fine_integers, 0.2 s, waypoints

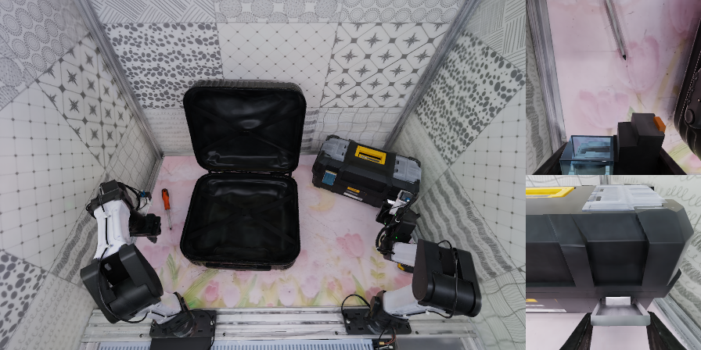R 362 -445 118, 86 -41 -31, -43 -90 0, 46. L 254 446 139, 14 1 -99, 1 -100 0, 66. Camera -104 58 895, 62 -1 -78, -1 -100 0
36248,-44475,11764,22963,-5170,16601,4580,25419,44552,13891,-31278,-205,-2233,6554

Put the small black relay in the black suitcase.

36168,-44469,11131,22921,-5292,16556,0,25671,44054,14197,-31287,165,-2337,2488
